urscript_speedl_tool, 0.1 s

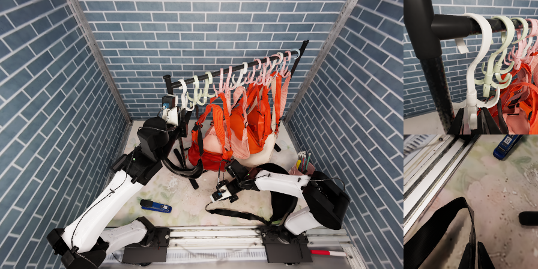R 77 802 270, -66 71 -23, -47 -16 87, 7. L -73 401 444, 25 1 97, 97 1 -25, 21. Camera 881, 1 77 64, 100 -1 0

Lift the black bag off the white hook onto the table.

speedl(in_tool([0.000, 0.000, 0.000, -0.03, 0.01, -0.01]), a=5) # right
rq_move(255) # right
speedl(in_tool([0.000, 0.000, 0.000, 0.00, 0.00, 0.00]), a=5) # left
rq_move(194) # left
